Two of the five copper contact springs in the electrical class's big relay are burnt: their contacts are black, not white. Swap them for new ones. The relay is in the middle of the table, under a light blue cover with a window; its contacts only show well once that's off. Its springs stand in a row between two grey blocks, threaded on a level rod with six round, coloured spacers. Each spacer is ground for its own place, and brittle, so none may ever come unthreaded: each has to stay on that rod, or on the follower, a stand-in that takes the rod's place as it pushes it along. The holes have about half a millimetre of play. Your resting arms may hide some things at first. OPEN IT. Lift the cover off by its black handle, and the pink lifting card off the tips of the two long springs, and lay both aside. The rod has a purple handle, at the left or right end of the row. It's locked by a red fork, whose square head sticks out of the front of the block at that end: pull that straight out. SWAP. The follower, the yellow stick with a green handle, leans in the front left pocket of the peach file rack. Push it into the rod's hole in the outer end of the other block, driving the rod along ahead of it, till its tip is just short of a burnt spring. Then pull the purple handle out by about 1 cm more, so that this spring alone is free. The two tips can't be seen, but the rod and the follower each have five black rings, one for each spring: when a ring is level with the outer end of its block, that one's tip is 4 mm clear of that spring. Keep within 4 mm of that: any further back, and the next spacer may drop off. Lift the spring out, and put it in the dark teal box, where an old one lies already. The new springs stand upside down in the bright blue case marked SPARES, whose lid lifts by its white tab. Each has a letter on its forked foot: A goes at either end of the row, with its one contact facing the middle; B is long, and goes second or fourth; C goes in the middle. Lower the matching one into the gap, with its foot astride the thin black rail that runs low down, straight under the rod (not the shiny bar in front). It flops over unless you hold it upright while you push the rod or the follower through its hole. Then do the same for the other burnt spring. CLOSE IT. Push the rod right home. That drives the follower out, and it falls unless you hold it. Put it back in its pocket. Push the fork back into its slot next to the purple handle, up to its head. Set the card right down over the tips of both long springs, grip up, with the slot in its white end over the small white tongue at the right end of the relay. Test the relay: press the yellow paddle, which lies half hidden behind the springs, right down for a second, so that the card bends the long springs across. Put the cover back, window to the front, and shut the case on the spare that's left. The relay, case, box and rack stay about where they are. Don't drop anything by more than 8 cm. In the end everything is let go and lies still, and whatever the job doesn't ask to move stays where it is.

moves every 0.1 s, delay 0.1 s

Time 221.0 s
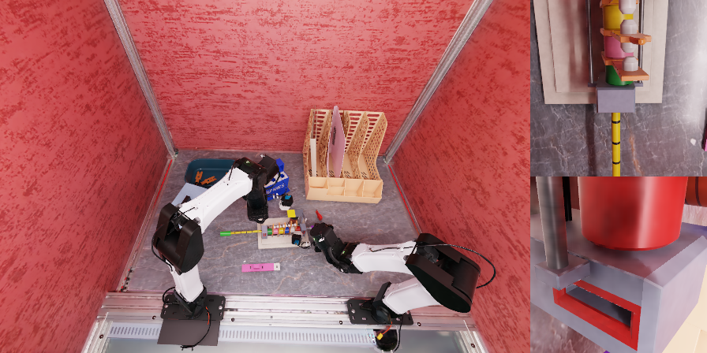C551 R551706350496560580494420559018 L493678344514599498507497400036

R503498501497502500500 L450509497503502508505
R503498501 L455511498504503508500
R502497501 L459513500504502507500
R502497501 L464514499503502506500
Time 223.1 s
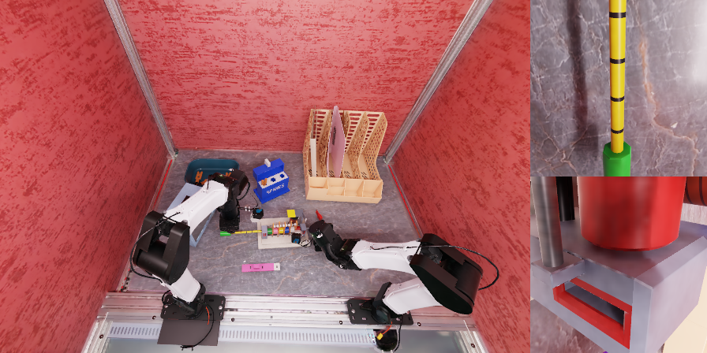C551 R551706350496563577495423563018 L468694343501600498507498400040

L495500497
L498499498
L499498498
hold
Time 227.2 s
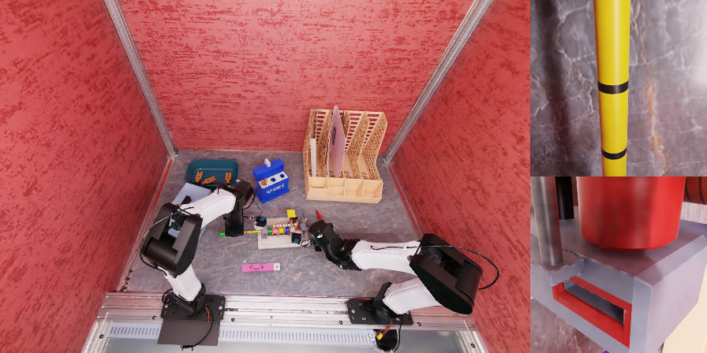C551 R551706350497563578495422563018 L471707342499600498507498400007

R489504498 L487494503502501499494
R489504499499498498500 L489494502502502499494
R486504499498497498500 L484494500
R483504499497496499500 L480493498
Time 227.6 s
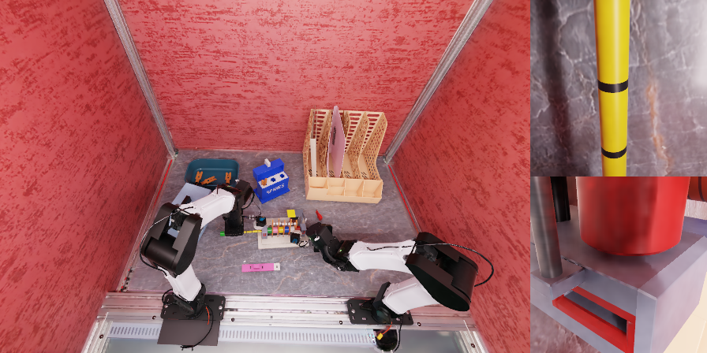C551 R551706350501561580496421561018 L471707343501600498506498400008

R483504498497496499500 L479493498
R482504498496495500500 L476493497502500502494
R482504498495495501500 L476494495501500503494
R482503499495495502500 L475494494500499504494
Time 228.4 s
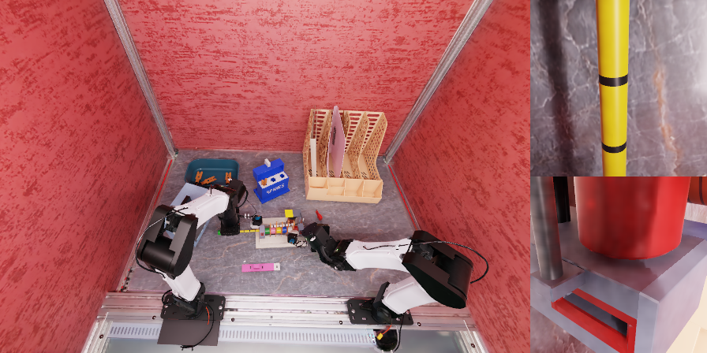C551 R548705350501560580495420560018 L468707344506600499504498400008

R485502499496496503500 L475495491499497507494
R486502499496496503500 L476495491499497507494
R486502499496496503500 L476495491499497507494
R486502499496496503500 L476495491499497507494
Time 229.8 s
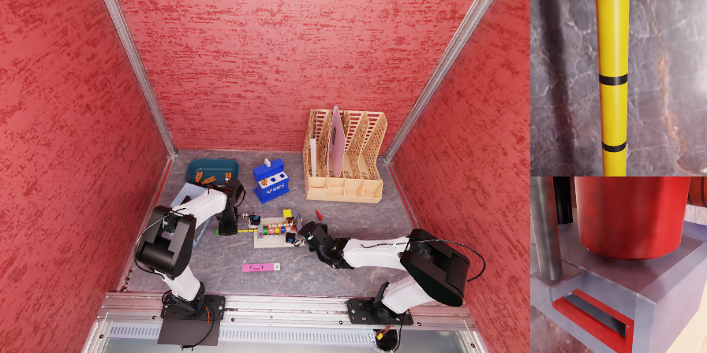C551 R547706350500562578495422562018 L467707344506600499504499400008

R510501498499500502500 L498494498498498507494
R512501498 L502494499499499506494
R511501497 L507496501499499504494
R511501497 L510497502
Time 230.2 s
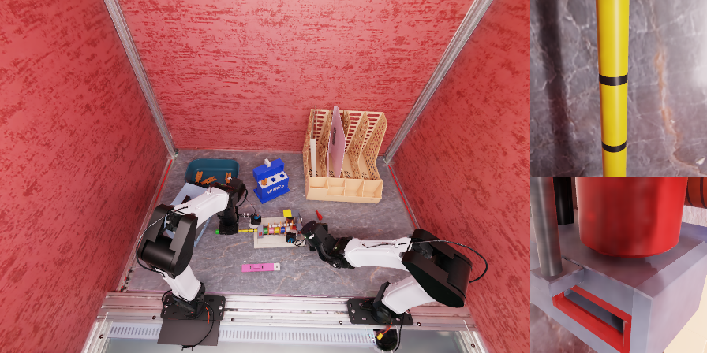C551 R546706350498564577496423564018 L467706344501600498505498400008

R506501497 L508499502
R503501498 L507500502
R501501499 L507500502
L505500503502500499506
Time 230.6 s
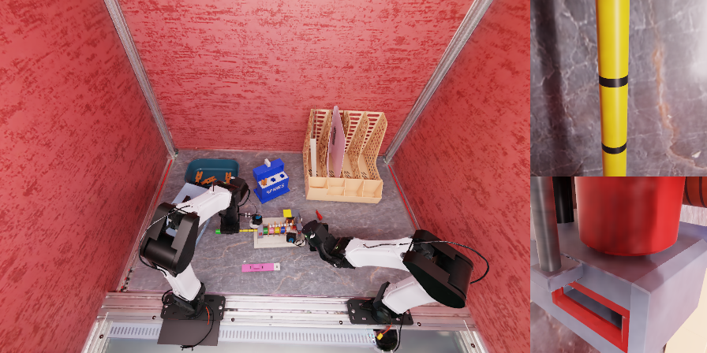C551 R547706350498564577496423564018 L467705343498600496506496400007

L502500503
L500500501502501499508
L497501500
L497501500
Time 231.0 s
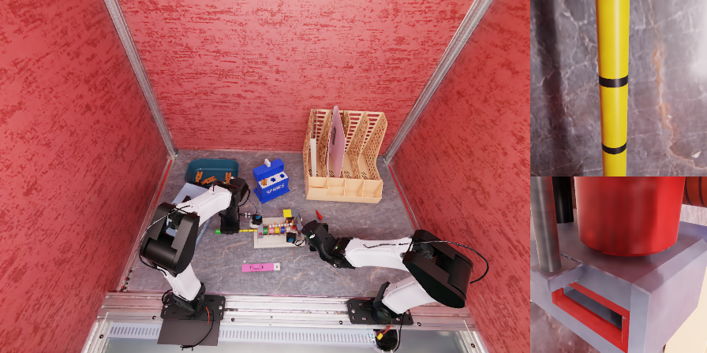C551 R547706350498564577496423564018 L467705343498600496506496400008

hold
hold
hold
L499498499
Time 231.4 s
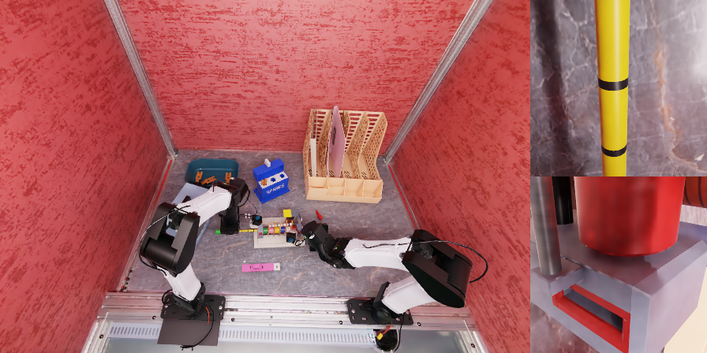C551 R546706350498563577496423563018 L467706344498600497505497400008

L500497498
R502500499 L500497499
R502500499 L500497499
R502500500 L500497499
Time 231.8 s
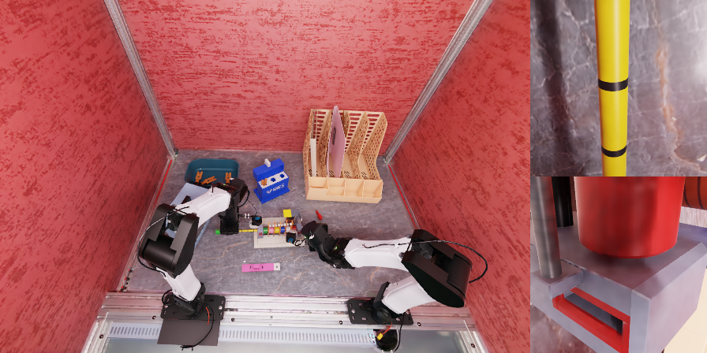C551 R546706350498563577496423563018 L466706344498600498505498400008

R502500500 L500497498
R502501499 L500498498
R502500500 L500498498
R502500500 L500498498
R502500500 L500499498
R502500500
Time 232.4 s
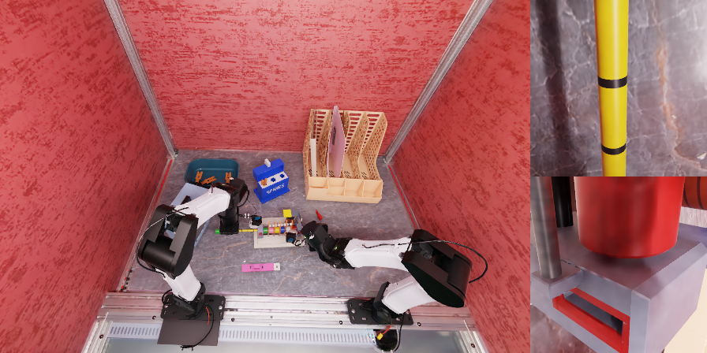C551 R546706350498563577496423563018 L466706344499600499504499400008

R502501499
R502501499
R502501499
R502501499
R502500499
R502501499
hold
R502501500
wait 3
L499501500499498501500
L497502501499497502500
L495502500
L492502499499499502500
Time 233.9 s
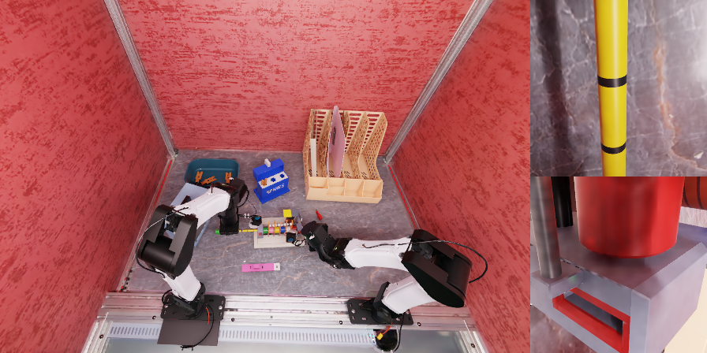C551 R546706350498563578497422563018 L466706343499600498506498400008

L490502498
L492502498
L491502499
L490502500
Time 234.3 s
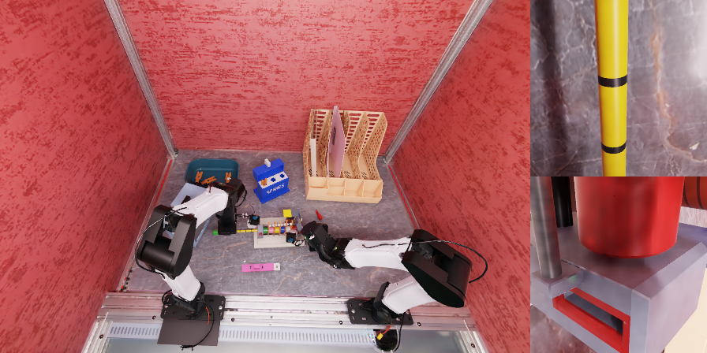C551 R546706350498563578497422563018 L464705343499600497508497400008

L490503500501502501500
L490503500502502501500
L491503501502503501500
L492503501502503501500
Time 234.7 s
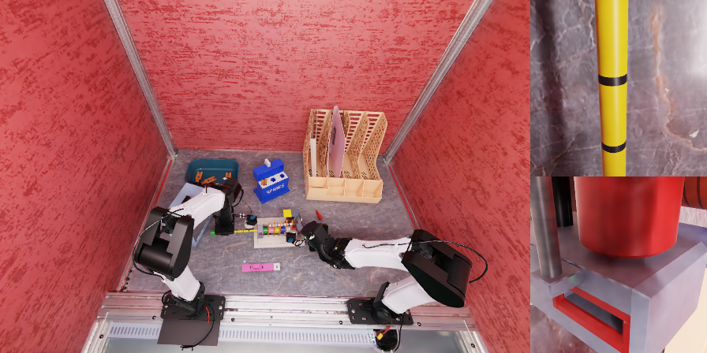C551 R546706350498563578497422563018 L462705342499600496508497400008

L492504503502502501505
L491504505
L492504506503501501500
L493503508503500501490
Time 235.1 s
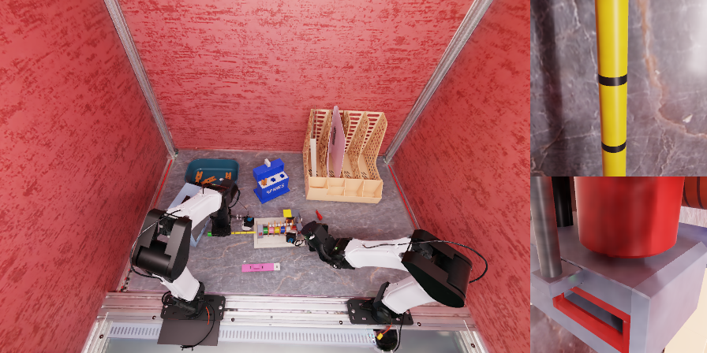C551 R546706350498563578497422563018 L459705341499600495506495400008

L493503510504500501493
L493503510504500501494
L495503510504500501494
L498503509504500501494
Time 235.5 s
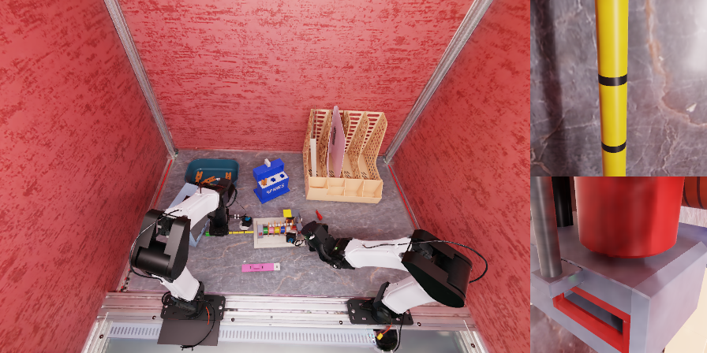C551 R546706350498563578497422563018 L457705341499600495507495400008

L499503509504500501494
L499503509504500501494
L499503509504500501494
L499503509504500501494
L498503507503500501494
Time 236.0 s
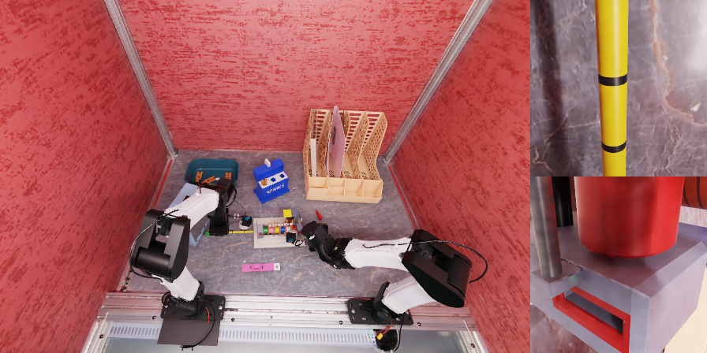C551 R546706350498563578497422563018 L457705342499600496506496400008

L498502505
L498502503
L499501501
hold
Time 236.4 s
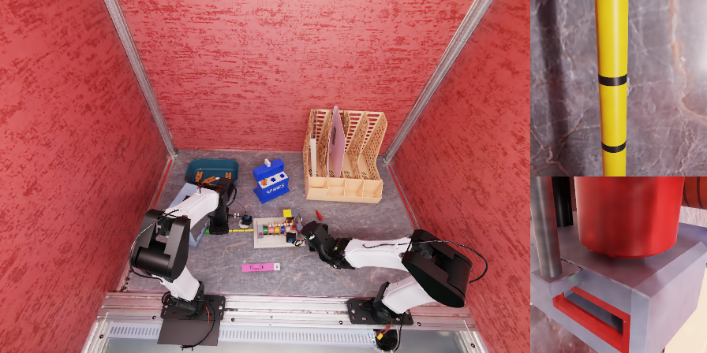C551 R546706350498563578497422563018 L457705343498600499506499400008

hold
hold
hold
hold
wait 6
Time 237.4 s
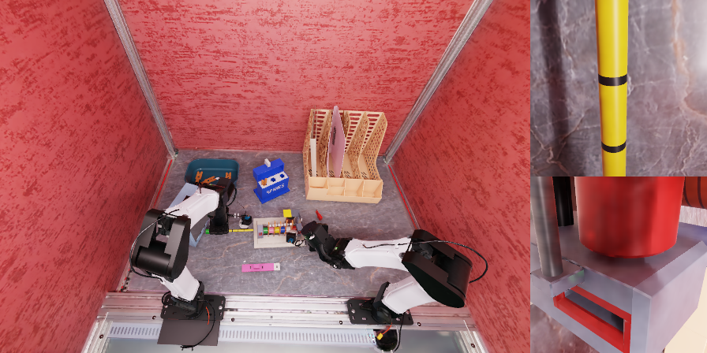C551 R546706350498563578497422563018 L457706343498600499506499400008

hold
R497499500505499500500
R494499500509499500500
R495499501510500500500
R492500501510499500500
R489501500510499500500
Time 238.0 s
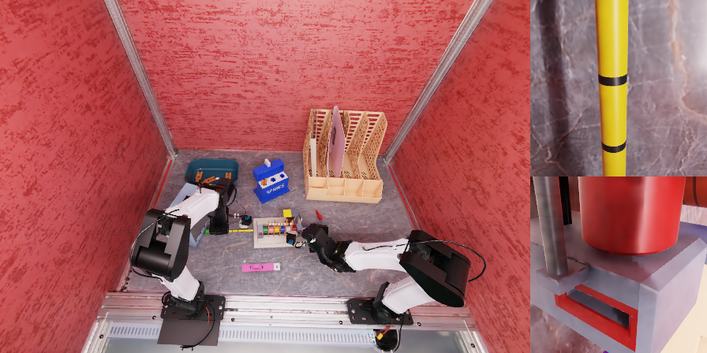C551 R546706350498558581497419558018 L457706343498600498506498400008

R489502500508498500500
R489502500505498500500
R487503499502498501500
R484502499498497502500
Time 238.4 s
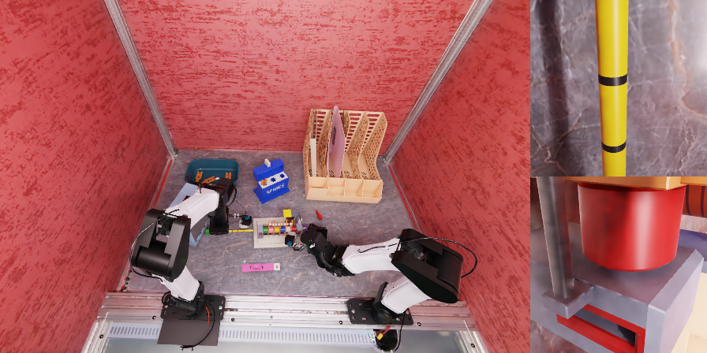C551 R545706350499553585497415553018 L457706343498600498506498400008

R482502499494497502500
R480501499491497502500
R482501499492497502500
R487501499492498501500
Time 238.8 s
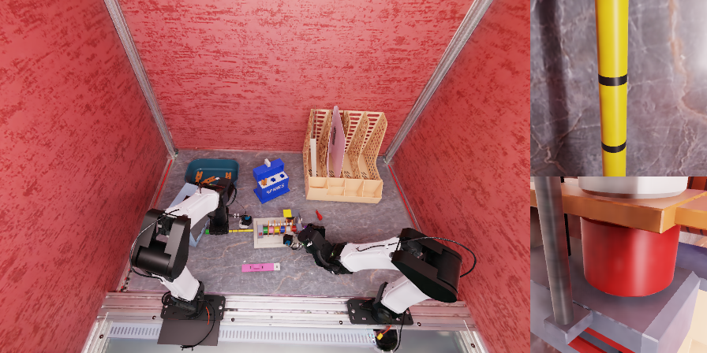C551 R543706350498556583497417556018 L457706343498600498506498400008

R490501499492499499500
R492501499493499499500
R493501499495499500500
R494501500497499500500
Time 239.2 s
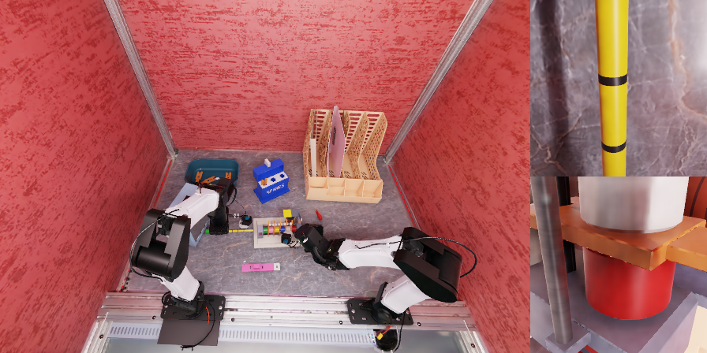C551 R542706350499561579496421561018 L457706343498600498506498400008

R494501500
R494501500
R494501500
R495501500
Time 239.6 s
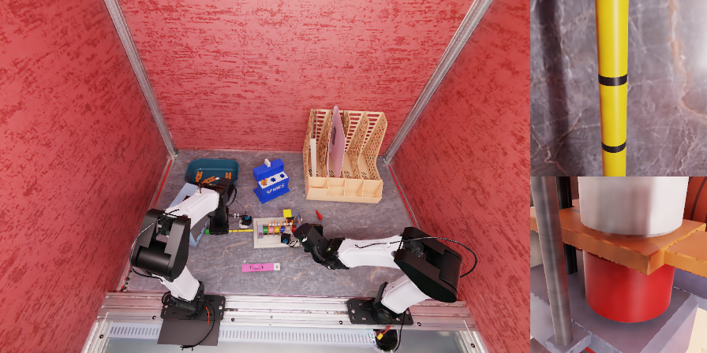C551 R542706350499562579496421562018 L457706343498600498506498400008

R495501500
R495501500
R496500500
R497500500
